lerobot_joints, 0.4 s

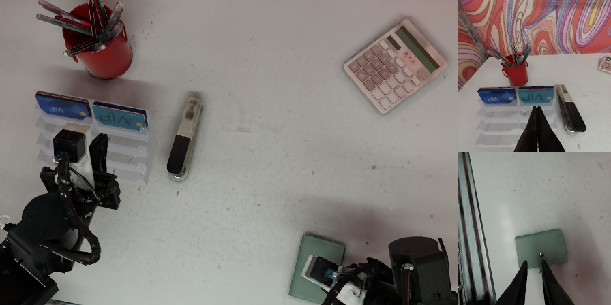R joints 23 58 27 -37 -25 -46, 158 -156 68, 13 53 -84, 96 -28 -3, 22. L joints -29 54 14 18 -26 -9, 299 224 147, 94 -1 -35, -2 -100 -1, 0. Camera 158 -5 817, 23 6 -97, 18 -98 -1
{"right_j1.pos": 23.2, "right_j2.pos": 57.9, "right_j3.pos": 26.8, "right_j4.pos": -37.3, "right_j5.pos": -25.0, "right_j6.pos": -45.7, "right_grip.pos": 25, "left_j1.pos": -28.7, "left_j2.pos": 54.4, "left_j3.pos": 14.4, "left_j4.pos": 18.3, "left_j5.pos": -25.6, "left_j6.pos": -8.7, "left_grip.pos": 0}

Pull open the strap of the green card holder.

{"right_j1.pos": 29.5, "right_j2.pos": 66.7, "right_j3.pos": 29.0, "right_j4.pos": -33.3, "right_j5.pos": -14.6, "right_j6.pos": -36.5, "right_grip.pos": 23, "left_j1.pos": -28.6, "left_j2.pos": 54.4, "left_j3.pos": 14.3, "left_j4.pos": 17.8, "left_j5.pos": -25.5, "left_j6.pos": -8.6, "left_grip.pos": 0}
